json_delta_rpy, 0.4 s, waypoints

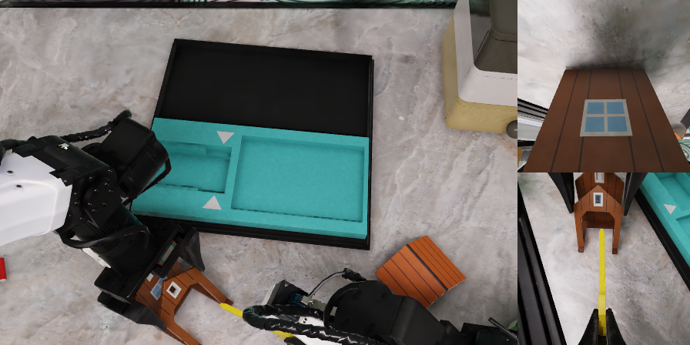R 122 -48 98, 30 63 -71, 91 -42 1, 6. L 183 97 70, -24 -44 -86, 88 -48 0, 79. Camera -24 -11 731, 50 1 -87, 1 -100 -1

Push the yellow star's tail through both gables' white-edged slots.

{"right": {"position": {"x": 0.0, "y": 0.0, "z": 0.1}, "grip": 0.00}, "left": {"position": {"x": 6.2, "y": 4.5, "z": 7.1}, "rotation": {"roll": 15.1, "pitch": -8.5, "yaw": 0.9}, "grip": 0.40}}
